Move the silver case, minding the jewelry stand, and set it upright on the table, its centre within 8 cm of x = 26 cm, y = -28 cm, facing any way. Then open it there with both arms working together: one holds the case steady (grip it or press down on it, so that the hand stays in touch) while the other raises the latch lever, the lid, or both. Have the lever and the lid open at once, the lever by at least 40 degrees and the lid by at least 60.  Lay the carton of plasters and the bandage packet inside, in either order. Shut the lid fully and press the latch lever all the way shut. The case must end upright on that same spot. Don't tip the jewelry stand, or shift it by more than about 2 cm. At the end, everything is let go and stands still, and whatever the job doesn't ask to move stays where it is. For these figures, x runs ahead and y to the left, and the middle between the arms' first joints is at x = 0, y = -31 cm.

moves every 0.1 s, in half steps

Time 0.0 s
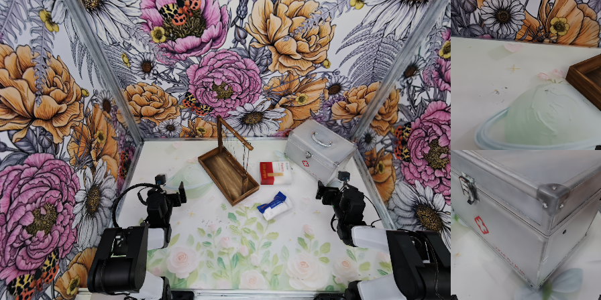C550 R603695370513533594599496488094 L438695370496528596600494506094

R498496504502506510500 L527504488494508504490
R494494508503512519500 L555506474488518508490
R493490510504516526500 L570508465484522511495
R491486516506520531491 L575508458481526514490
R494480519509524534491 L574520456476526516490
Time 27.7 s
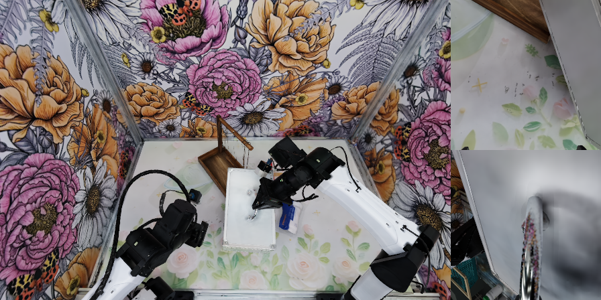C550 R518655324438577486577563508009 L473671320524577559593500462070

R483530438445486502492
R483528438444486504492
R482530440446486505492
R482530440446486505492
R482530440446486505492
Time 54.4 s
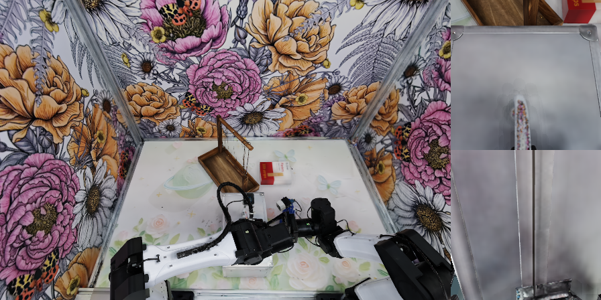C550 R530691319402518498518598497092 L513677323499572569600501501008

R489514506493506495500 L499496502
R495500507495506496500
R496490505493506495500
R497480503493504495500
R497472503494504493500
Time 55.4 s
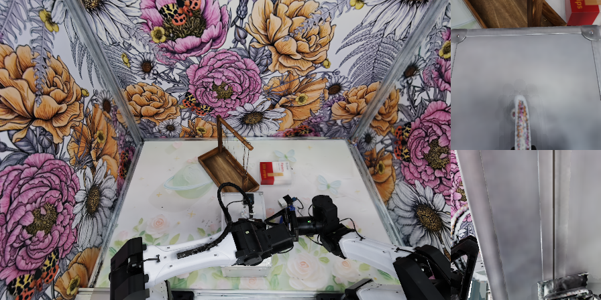C550 R531686320402521502521597491093 L512677323497571571600503501008

R518456499 L510500498498502495492
R532464496505494504500 L510500498498502495492
R545474496507494505500 L510502498496502494492
R560488493505494504500 L510502498496502494492
R566500487501492503500 L508502497496502494492
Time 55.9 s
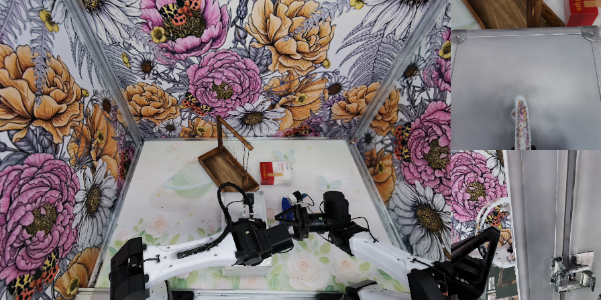C550 R540682322402518504518598495093 L512677323497570571600503502008

R543522460497492492465 L508486501501502492492
R519540430493490482465 L509470508507504490492
R500552410489490476460 L508466508507504488492
R496558413489494471463 L503462508507502488492
R498558434486498472474 L500464509507500488492
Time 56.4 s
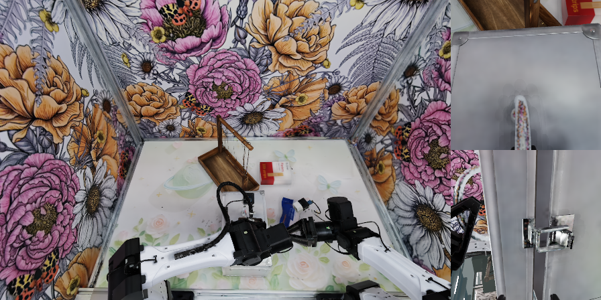C550 R543685313403525501525597499027 L512676323499570572600502500008

R490544457487500475478 L500462509507500488492
R481532472488502477486 L498462510507498488492
R483526479487502479493 L498462510507498488492
R485520489488506482491 L497462512507498488492
R489516495489506484491 L497462512507498488492
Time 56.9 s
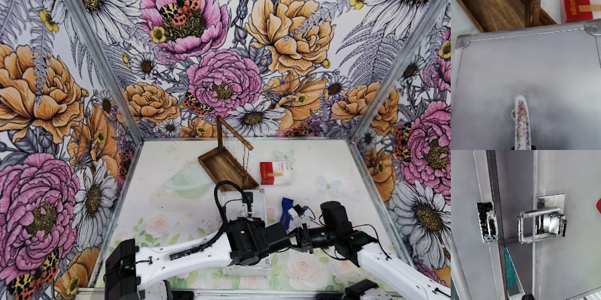C550 R539688308406534498534594497000 L511674323499570572600502499008

R486510496493506486500 L497462512507498488492
R485504500494506489500 L497462512507496488492
R488502502496504489500 L500464511507496488492
R494500504497504492500 L497462512509496489492
R498500504497504492500 L494456513509496489492
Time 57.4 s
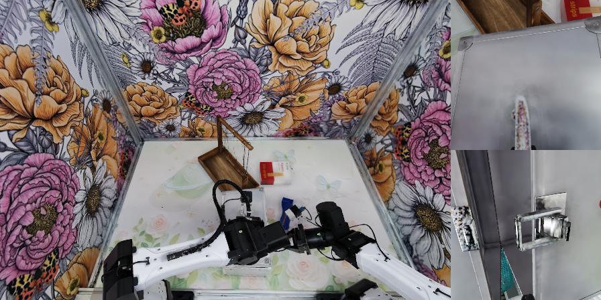C550 R537688308407537499537593496000 L511673323500569572600502499008

R499502502496504494500 L494456513510496487492
R500502500496502494500 L497458512510496487492
R500502500496502494500 L499460513509496489492
R501502498498502495500 L501464513509496489492
R501502498498502495500 L501464513509496489492
R501502498496502494500 L503464512509496489492
R501502498496502494500 L503464512509496489492
R501502498496502494500 L503464514509496489492
R501502498496502494500 L503464512509496489492
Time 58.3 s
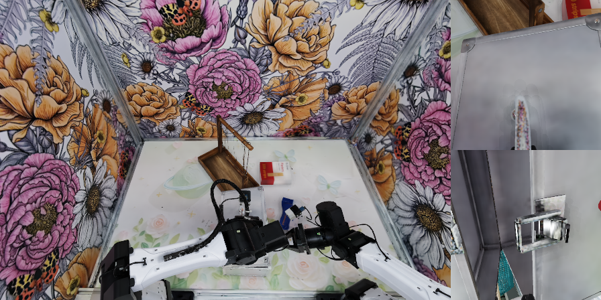C550 R537688308407538499538593495000 L510672323500569572600502499008

R501502498496502494500 L503464512509496489492
R499504497498502495500 L503464512509496489492
R500504496 L503464512509496489492
R502504496 L503464512509496489492
R502504496 L503464512509496489492
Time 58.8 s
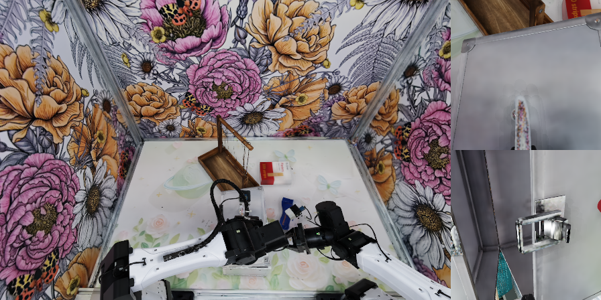C550 R537688308408539500539592495000 L510672323500569572600502499008

R502504496 L503466512507498488492
R502504496 L504472511507498490492
R502504496 L506484507505498493492
R502504496 L509492504
R502504496 L510496502
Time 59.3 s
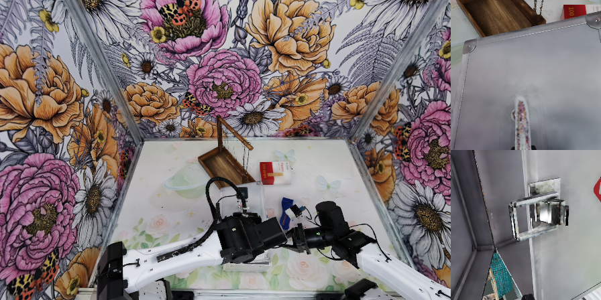C550 R537688308408540500540592495000 L509668325501567575600498501008

R501504498 L510498502
L510498502
L510498502
R495498507500498500500 L509512495496502498492
R489492515504498502500 L507524488492504503492
R485486524506498502500 L504538480487504505492
R481484529507498505500 L503550473483506508492
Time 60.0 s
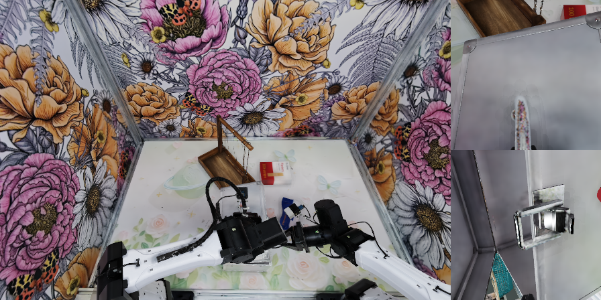C550 R536688310408540499540592495000 L509668325501567575600498501008

R485486524507498505500 L502550475483506508492
R491490516507498503500 L501548477483506508492
R474498509506498502500 L501548478483506508492
R457504508 L503548477483506508492
R447512507 L503548477483506508492
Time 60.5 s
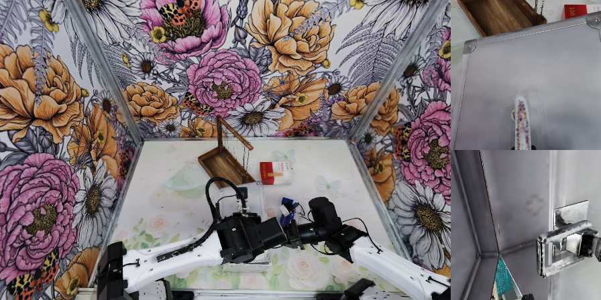C550 R532687311408539498539592497000 L509668325500567574600498501008

R444516513 L503548477483506508492
R467530512498508495500 L503548477483506508492
R488542508493510491500 L503548477483506508492
R505548504492510488500 L502546479483506508492
R506542501494508489500 L506538481485504504492
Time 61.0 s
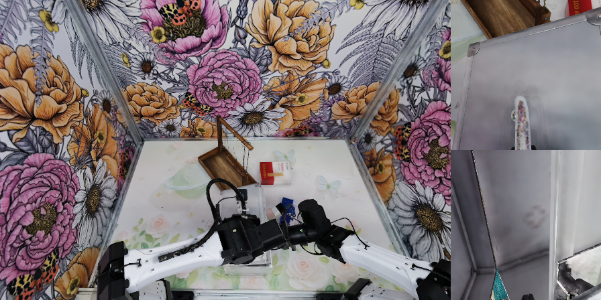C550 R526692311410543499543590495000 L508670324499568573600500501008

R505540498493506491500 L507530483488504503492
R508542497492506488500 L506526485489504504492
R509548493490504487500 L506526487489504504492
R513552490487504486500 L507526488489504504492
R514558488486506483500 L508526486489506504492
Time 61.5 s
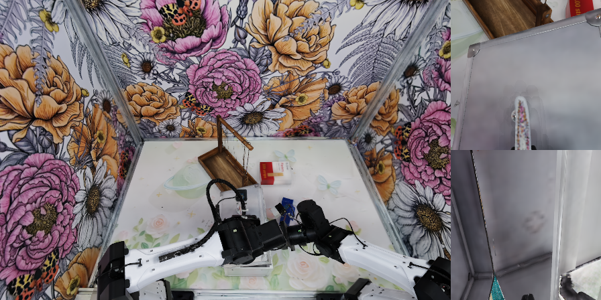C550 R525693312410543499543590495000 L508671324499569573600500502008

R516562487484506482500 L508526486489506504492
R519568486483506479500 L508526486489506504492
R519568486483508479500 L507526488489506504492
R521568487481508479500 L508526486489506504492
R521568487481508479500 L508526486489506504492
